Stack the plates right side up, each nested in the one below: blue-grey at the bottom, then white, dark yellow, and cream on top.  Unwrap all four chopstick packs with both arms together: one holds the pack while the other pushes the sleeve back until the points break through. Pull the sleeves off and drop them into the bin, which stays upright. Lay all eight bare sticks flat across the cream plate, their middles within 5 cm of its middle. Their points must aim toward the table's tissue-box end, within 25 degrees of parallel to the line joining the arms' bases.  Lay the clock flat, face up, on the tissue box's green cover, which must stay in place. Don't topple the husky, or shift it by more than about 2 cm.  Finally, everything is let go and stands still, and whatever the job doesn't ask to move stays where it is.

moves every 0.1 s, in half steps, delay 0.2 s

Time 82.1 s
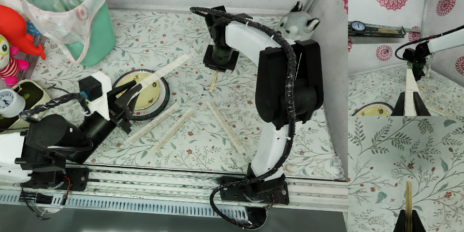C565 R530662370504597524598501480008 L472598319560492580580494440012

R331474490514392521493 L424466560489492541490
R321472493518388523493 L426466558487494537490
R317478491520386523493 L426470558482496533490
R315488487518384521493 L426474560480498532490
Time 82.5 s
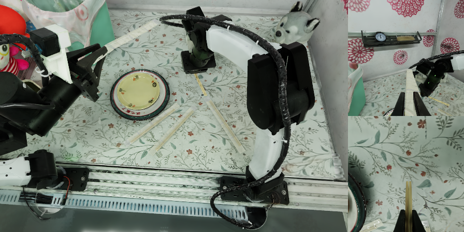C565 R507657367485596525594507532008 L455582330550497587587500450012

R316496483518384523493 L422480564478498528490
R318496479520384523493 L423486570478502524490
R332494474520392525493 L425498574475504518490
R342494471520398525493 L425502576475506514490
